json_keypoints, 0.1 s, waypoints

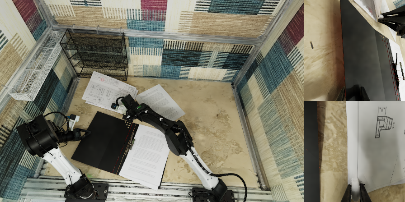R 440 170 24, 42 42 -81, 90 -28 32, 11. L 296 375 24, 45 -75 -49, -25 -63 73, 18. Camera -110 11 967, 57 0 -82, 4 -100 3
{"right": {"points": [390.0, 120.3, 120.9, 426.2, 174.7, 19.1, 454.0, 166.2, 29.1]}, "left": {"points": [242.4, 464.4, 82.5, 291.6, 362.7, 37.8, 301.2, 386.7, 10.0]}}

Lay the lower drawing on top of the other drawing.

{"right": {"points": [388.7, 120.1, 119.9, 419.2, 175.7, 15.6, 459.1, 163.2, 30.1]}, "left": {"points": [242.1, 464.4, 82.0, 292.0, 363.7, 36.5, 300.6, 384.9, 11.7]}}
